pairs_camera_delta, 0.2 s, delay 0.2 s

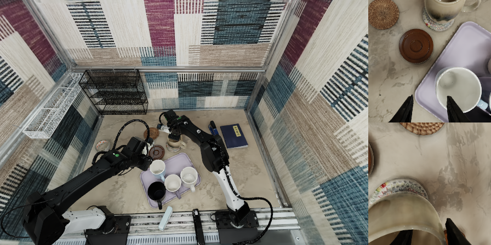R -60 78 1000, -14 30 94, 27 -91 32, 43. L -192 194 807, 22 21 95, 89 35 -29, 44. Camera 901, -1 -63 -78

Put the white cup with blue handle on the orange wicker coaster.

R: position x=+29 y=-3 z=-78 rotation rx=-2.9 ry=+2.4 rz=+5.0 grip=+1 | L: position x=+8 y=+18 z=-1 rotation rx=-5.0 ry=-1.8 rz=+2.9 grip=-1
